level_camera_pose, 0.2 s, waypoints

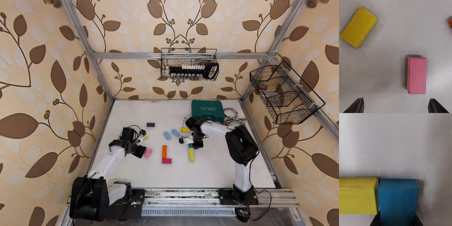R 169 875 428, 2 100 -1, 1 1 100, 29. L -194 814 377, 20 91 36, 87 0 -49, 72. Camera 889, -1 77 63, 100 1 0
R542719357502600499501501600029 L451703344520591536587500451072

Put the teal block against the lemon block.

R542719357501600500502500600041 L452703344520591536587500451072
